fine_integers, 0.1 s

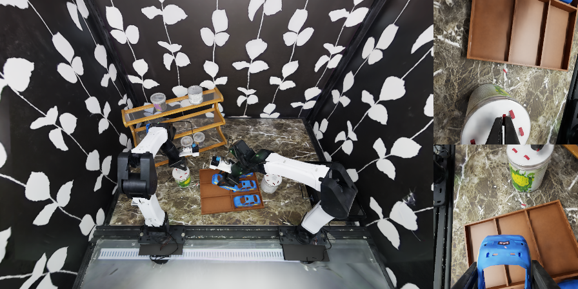R 205 54 146, -4 66 -75, 98 -11 -15, 50. L 272 227 125, -19 -39 -90, -93 -22 30, 2. Camera -158 75 873, 61 0 -79, 1 -100 1
20529,5374,14568,-19107,-16093,-5650,5021,27171,22743,12521,21557,-16115,1136,243

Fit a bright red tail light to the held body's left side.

20522,5375,14570,-19104,-16093,-5650,932,25576,17470,15945,22082,-9189,344,0
